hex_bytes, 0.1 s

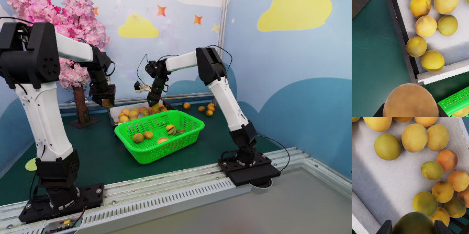R -139 294 871, -37 86 36, 9 -35 93, 44. L -324 249 715, -7 91 42, 98 -1 18, 47. Camera 432, 0 40 91, 100 0 0

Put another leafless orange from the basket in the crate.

83B8288AD80080080098C8008008008008008008FF
